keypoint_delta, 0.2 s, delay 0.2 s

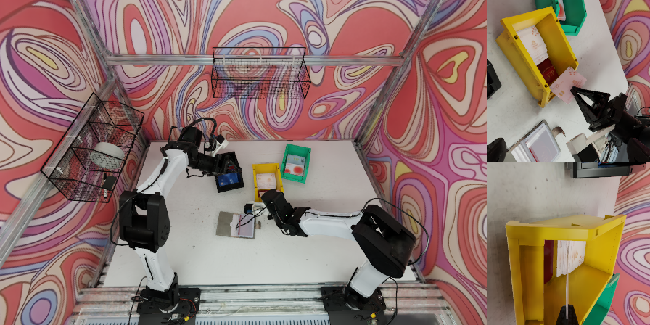R 106 790 478, -13 56 82, -10 -83 55, 0. L -47 669 516, 81 58 12, 57 -71 -42, 91. Camera 878, 0 77 64, 100 0 0

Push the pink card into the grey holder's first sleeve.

R521491494420457501420461490 L467486487488517446515484521
